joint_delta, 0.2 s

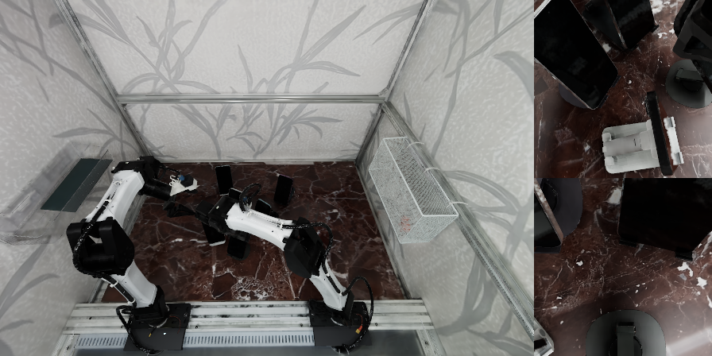R joints 61 124 113 -78 24 84, 264 35 131, 37 -17 -92, -40 -91 1, 71. L joints 5 100 91 -80 47 90, 330 211 219, 7 -72 -69, -100 -10 0, 93. Camera -123 -57 890, 64 -1 -76, -1 -100 0

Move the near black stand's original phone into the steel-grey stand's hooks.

R497493484518500493485 L500500500500500500501
